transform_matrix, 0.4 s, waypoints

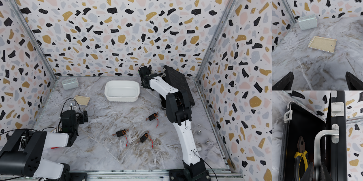R 554 -230 129, 53 -67 -52, 3 -60 80, 11. L 354 315 88, 89 21 -41, 17 -98 -13, 94. Camera -145 -12 855, 66 -4 -75, -3 -100 3
right matrix: 0.845 0.032 0.533 0.554 0.445 -0.595 -0.669 -0.230 0.296 0.803 -0.517 0.129; gripper: 0.011
left matrix: 0.429 0.169 0.888 0.354 -0.042 -0.978 0.206 0.315 0.902 -0.125 -0.412 0.088; gripper: 0.094

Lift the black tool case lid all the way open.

right matrix: 0.853 0.038 0.520 0.551 0.450 -0.558 -0.697 -0.291 0.264 0.829 -0.493 0.200; gripper: 0.008
left matrix: 0.428 0.169 0.888 0.354 -0.042 -0.978 0.206 0.315 0.903 -0.125 -0.412 0.088
